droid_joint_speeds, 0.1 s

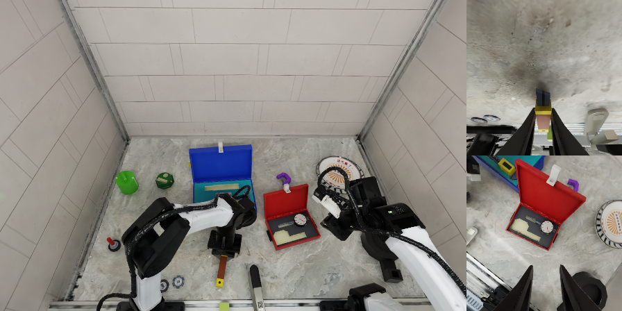R joints 12 56 53 -59 -8 -29, 223 -234 175, 41 24 -88, 66 -74 10, 38. L joints -46 106 66 -60 7 -38, 166 89 28, -23 6 -97, -16 -99 -2, 21. Camera -122 66 886, 65 -1 -76, -1 -100 1

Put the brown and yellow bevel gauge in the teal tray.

[0.00, 0.00, 0.00, 0.00, 0.00, 0.00, 0.58, 0.19, -0.06, 0.23, -0.22, 0.09, -0.33, 0.88]
